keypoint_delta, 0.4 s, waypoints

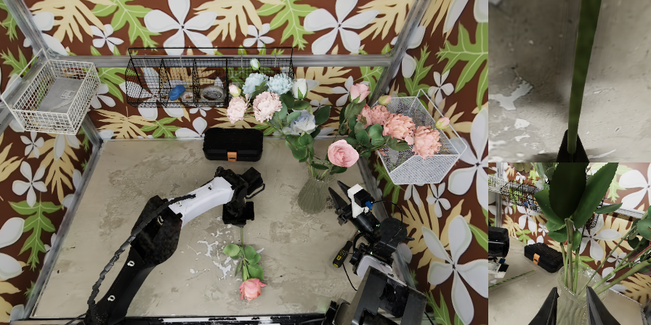R 262 652 422, -51 -10 86, 85 -25 47, 30. L -7 875 419, 13 99 -7, 99 -13 2, 1. Camera 899, 0 78 62, 100 0 0

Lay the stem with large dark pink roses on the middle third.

R500500500496501498504499502 L498500500496501498505499498
